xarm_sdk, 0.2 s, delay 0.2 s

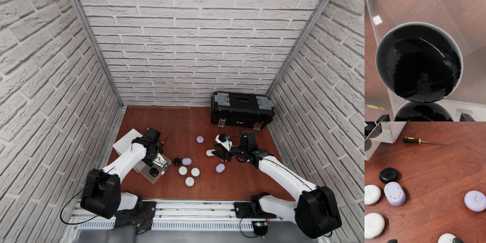R 268 -112 157, 35 79 -51, 91 -41 -1, 43. L 249 228 76, 21 -5 -98, -77 61 -19, 57. Camera -121 81 877, 63 -1 -78, 0 -100 2
right.set_servo_cartesian([268.1, -111.5, 157.1, -178.5, -59.1, 64.5])
right.set_gripper_position(420)
left.set_servo_cartesian([249.3, 228.1, 75.5, -168.8, 5.0, -127.6])
left.set_gripper_position(556)

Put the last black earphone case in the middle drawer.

right.set_servo_cartesian([267.8, -111.5, 156.9, -178.3, -59.1, 64.4])
right.set_gripper_position(421)
left.set_servo_cartesian([234.4, 213.0, 139.1, -169.0, 3.7, -123.6])
left.set_gripper_position(544)
